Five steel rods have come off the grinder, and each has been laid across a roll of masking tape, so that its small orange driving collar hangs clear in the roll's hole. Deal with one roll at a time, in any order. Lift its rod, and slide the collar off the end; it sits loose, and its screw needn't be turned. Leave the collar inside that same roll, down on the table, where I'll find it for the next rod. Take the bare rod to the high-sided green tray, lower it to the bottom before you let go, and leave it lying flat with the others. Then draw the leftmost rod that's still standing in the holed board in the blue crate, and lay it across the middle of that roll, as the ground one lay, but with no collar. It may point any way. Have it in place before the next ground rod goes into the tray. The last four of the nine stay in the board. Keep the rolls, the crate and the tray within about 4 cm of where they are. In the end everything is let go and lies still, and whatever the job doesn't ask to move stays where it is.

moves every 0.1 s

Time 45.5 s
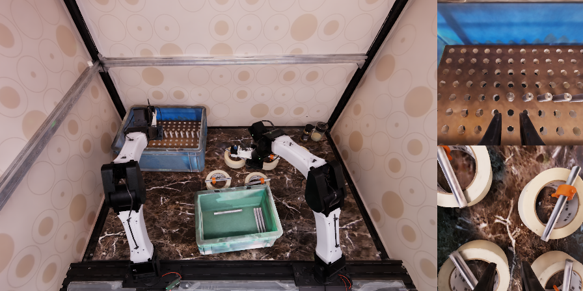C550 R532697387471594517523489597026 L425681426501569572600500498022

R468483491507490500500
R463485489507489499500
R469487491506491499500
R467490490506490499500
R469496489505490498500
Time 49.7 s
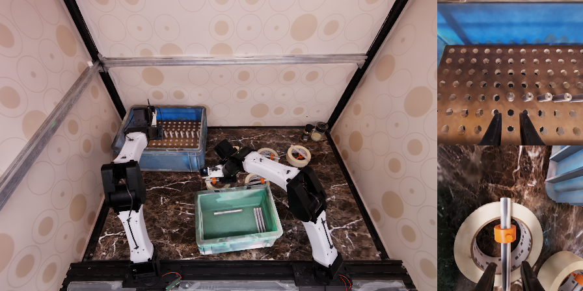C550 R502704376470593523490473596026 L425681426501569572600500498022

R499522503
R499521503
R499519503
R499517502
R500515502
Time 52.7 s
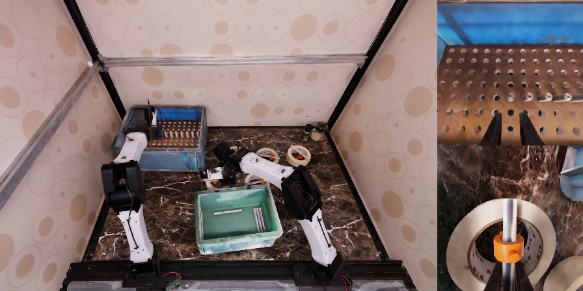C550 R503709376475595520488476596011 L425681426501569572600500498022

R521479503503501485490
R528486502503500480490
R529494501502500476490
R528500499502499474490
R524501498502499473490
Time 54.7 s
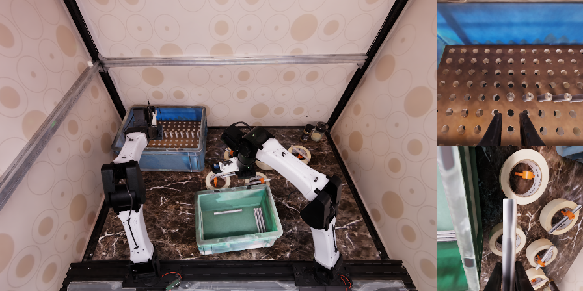C550 R521673360496598518486481597011 L425681426501569572600500498022

R503489444489503506490
R503496447490503505490
R503498449491504505490
R502500453492504505490
R500496466495504505490
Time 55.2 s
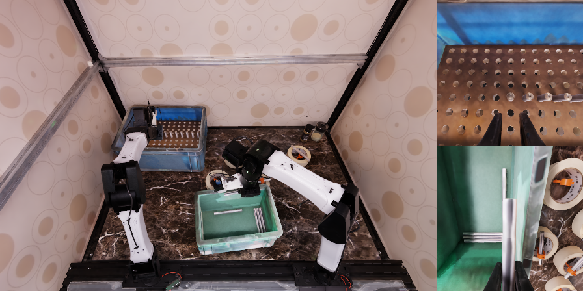C550 R522674342493600507487493599011 L425681426501569572600500498022

R499496473496503505490
R499497477496503504490
R501499476496502504490
R501498477496502503490
R501496480497502503490
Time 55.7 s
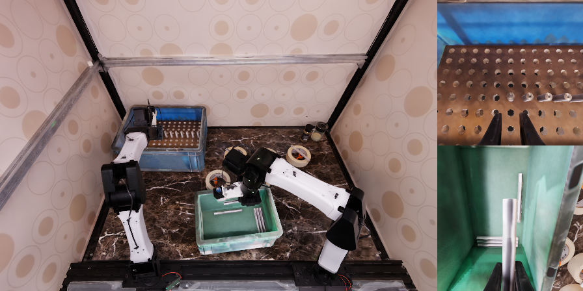C550 R522676333491600501489498599011 L425681426501569572600500498022

R501494483498502503490
R501495484498502503490
R502495484498502503490
R502495484498502503490
R502495485498501503490
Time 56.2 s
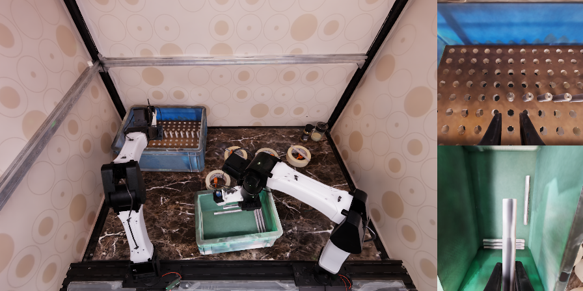C550 R522677330490599500490499600011 L425681426501569572600500498022

R502494488498501502490
R502493491
R502493493
R502493493
R502493493
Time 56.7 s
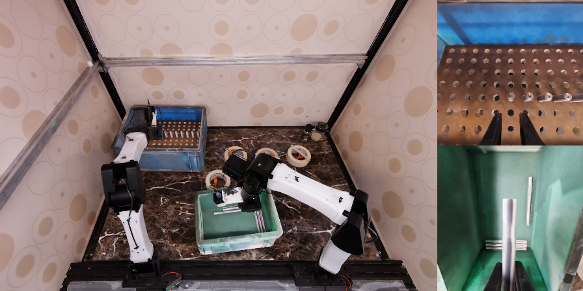C550 R521677329489599499491500600011 L425681426501569572600500498022

R502493493
R503495495
R503498497
R502500499
R501502500
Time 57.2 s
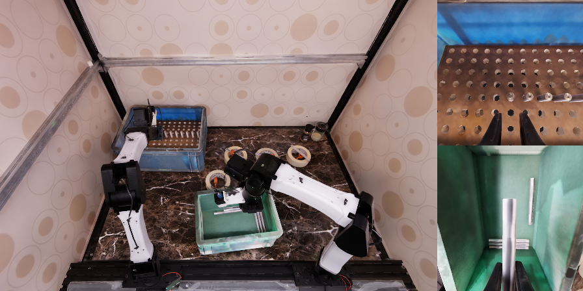C550 R522675327488599498491500600011 L425681426501569572600500498022

R500501500
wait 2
R499516505503500500490
R498530510506499500490
R497532511508499500490
R494532517511498501490
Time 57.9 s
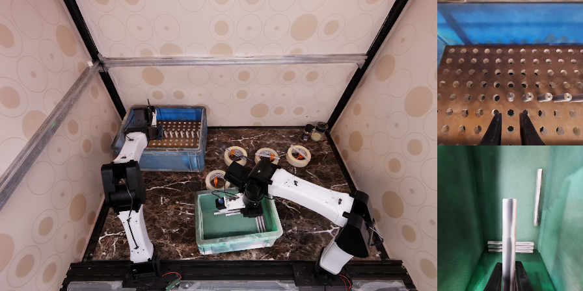C550 R524685327491600498491501600011 L425681426501569572600500498022

R489531521514498504490
R490527520514498504490
R491529520515497503490
R489530521516497504490
R490526519514497504490
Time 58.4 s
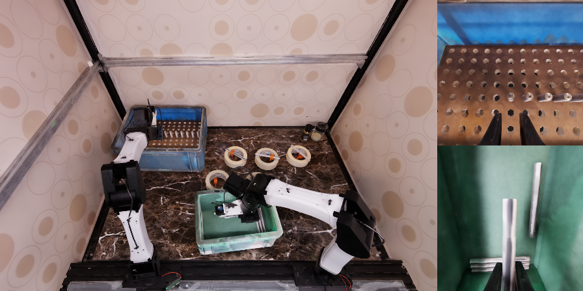C550 R523698329492599507490492599011 L425681426501569572600500498022

R490529519515497503490
R489531519516497504490
R490529517514497503490
R491528515511498502490 L500508505
R489525516509498503490 L499514510
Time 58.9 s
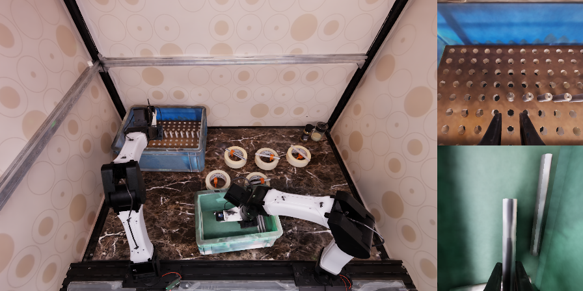C550 R523710332489598518488481597011 L425681426501569572600500498022

R491520513507499502490 L499515510
R495518509505499500490 L499520513
R495513509505499500490 L500521513
R496513508504499500490 L500519514
R498512506503499499490 L500514512
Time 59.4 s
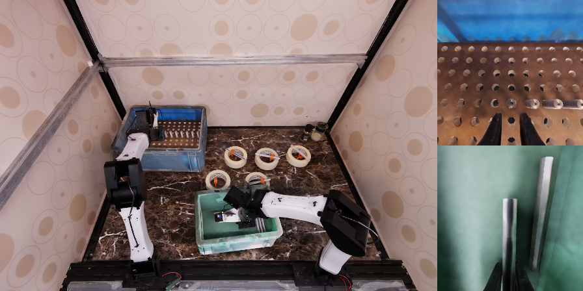C550 R521715333487597521489478597011 L425686429501570571600500498022

R499511505503499498490 L500512511
R499509506503499498490 L501510511
R499509505503499498490 L501511512
R500510505503499498490 L501514511
R500510505503499498490 L501515511
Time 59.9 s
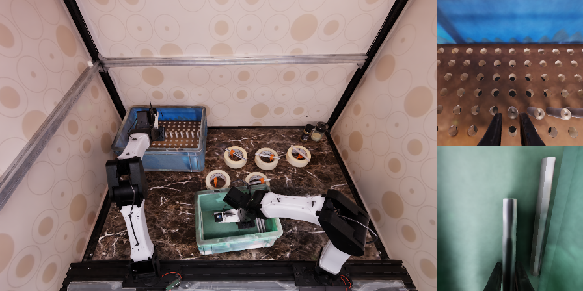C550 R521715333486597521489477597011 L425689431501569572600500498022

R500510505503499498490 L502515510
R500509505503499498490 L502511508
R500509505502499498490 L502508507
R500508505502499498490 L502506506
R500508504502499498490 L502506506
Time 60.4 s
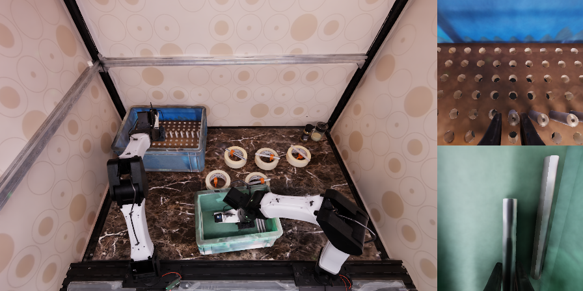C550 R521716334486597522488477597011 L425690432501569572600500498022

R501506504502499498490 L502507505
R502506503502499498490 L502508505
R504505501501499497490 L503507504
R505505499500500497490 L502505502
R506505498499500497490
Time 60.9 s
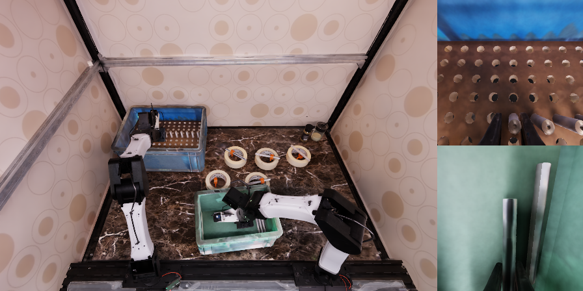C550 R519717335485596524488474596011 L424692433501570572600500498022

R506505498499500497490
R505504498499500497490
R505504498499500497490
R505504498499500497490
R505504498
R504504499
R504504499
R504504499499500498514 L501500500500500500478
R504504499499500498508 L503499500500500500478
R504490498499500498507 L500495499499499501490
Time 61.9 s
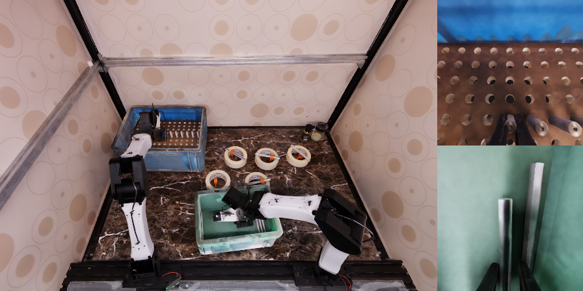C550 R519716336485595526488472595020 L426692434502569572600500498011

R505477495497500498500 L500489497499500500490
R505455492495501498500 L500478497498500500490
R500433491494501501500 L500468497
R494414493495502506500 L501458496
R493427494497502509500 L501470495
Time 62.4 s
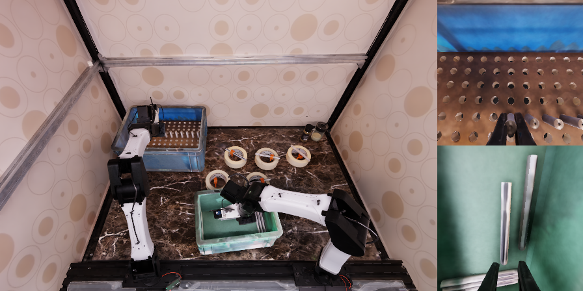C550 R522706334495598521485478597019 L425685434501570571600500498011

R498429490496503508500 L501467494
R509433496495505507500 L501461493
R513424505496508508500 L501451493
R515429518498509510500 L500454485497496496490
R520440524499509510500 L499464477494492492490
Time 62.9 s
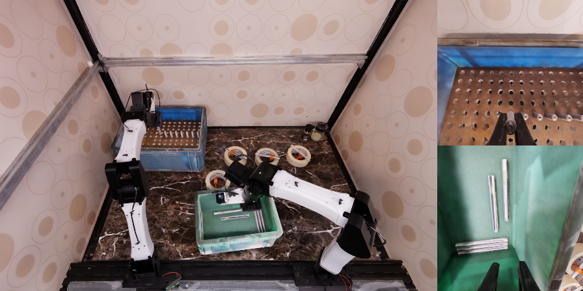C550 R526684339494598519493480598019 L425665434501568573600499500011

R520452525499507509500 L499475470490489489490
R518462527499504508500 L504480465489488487490
R513468531500503509500 L509479464490488486490
R511475535500502509500 L512479463491488486490
R504481524500501508500 L509480470494491489490
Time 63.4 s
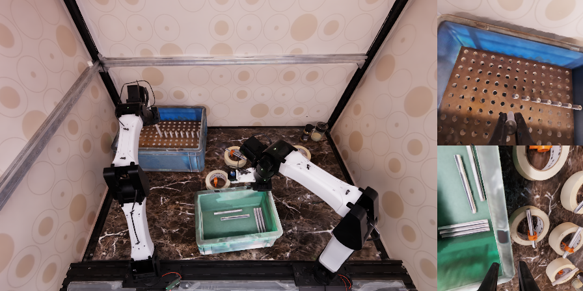C550 R536676352495598518503482598019 L426660425501576565598486515011

R503484525501500508500 L514472470497491489490
R504484529502501509500 L519465467498490489490
R505485537503502510500 L523457463499489487490
R503484530503502509500 L518459470501492490490
R502487530504501509500 L518461468501491489490
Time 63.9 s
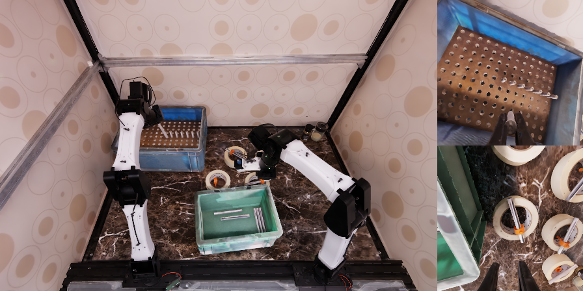C550 R542678363496599516508484598019 L433653417504578562593475527011

R501489532504501510500 L519466467499490488490
R503491540504502510500 L523469463498489486490
R501488534505502510500 L520473470499492490490
R500490534506502510500 L520474467498492490490
R501490534506501510500 L520478465496490489490
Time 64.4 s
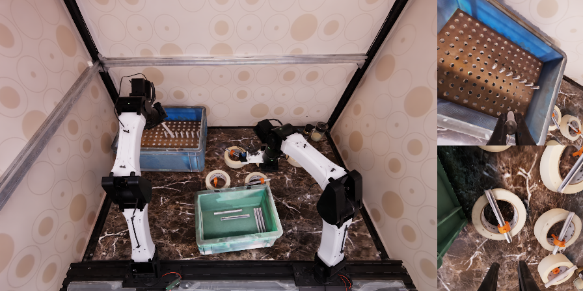C550 R547683373497599514511486598019 L439647411506579561586465536011

R502492542507502510500 L523480462495489487490
R500490535506502510500 L518481468497492490490
R502492535506502510500 L518482467497491490490
R501492536507502510500 L519488465494490489490
R503495543508502510500 L523495462491489488490
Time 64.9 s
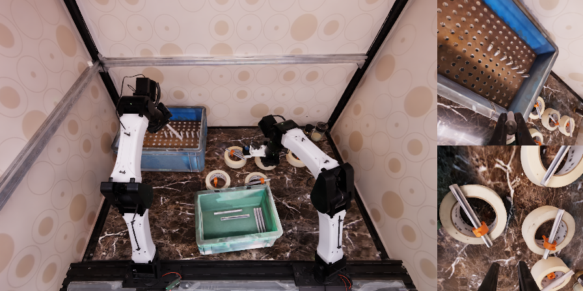C550 R551688384495599514515487598019 L446643402510581558576457548011

R501492535507502509500 L519498468492492491490
R502494535507502509500 L518502468492492491490
R502494536507502509500 L517503467491490490490
R504497543508503510500 L521504464490489489490
R501493535507503509500 L517499472493492492490
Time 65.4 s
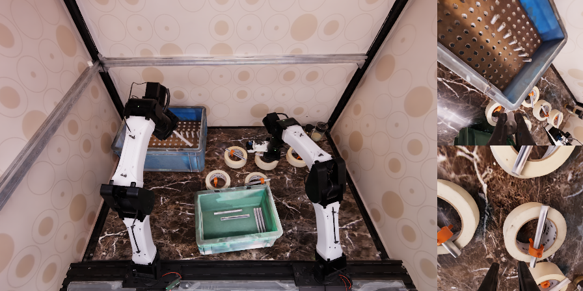C550 R557696397495599515520486597019 L456646394514586550565454561011

R501498533507503509500 L518504472493492491490
R499501533507503509500 L519510472491490491490
R499506538507504509500 L522515470489489490490
R496500531507503509500 L528517473490488488490
R496490523507502508500 L529521475489487487490
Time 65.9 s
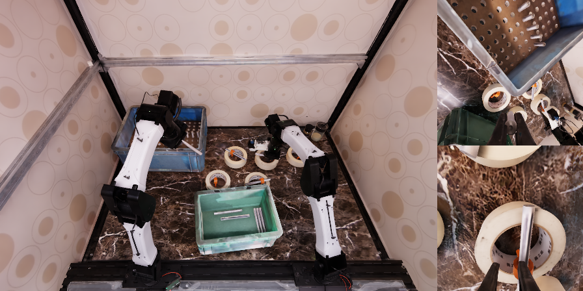C550 R560705404494599514524487596019 L463653387516590541554458573011

R493479515507501508500 L525519478491488488490
R490474514508501508500 L525520481491487488490
R490475513508501508500 L526522481491487488490
R491477512507501508500 L525521481491487488490
R492478511507501507500 L525524482491487488490
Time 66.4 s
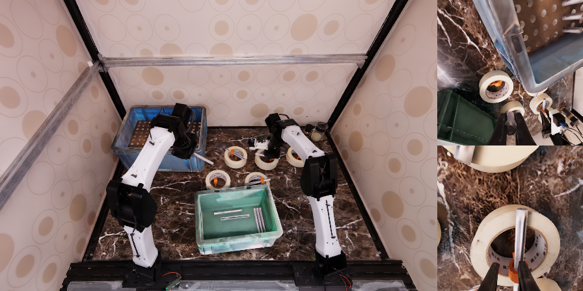C550 R559705406491598516525486596019 L474667381521593529536465586011

R495480508506501505500 L525525483490487488490
R498485505504501503500 L523524484491487488490
R500487502503501502500 L523526484490487487490
R501488501 L521528485490487488490
R501490501 L519525486490488488490
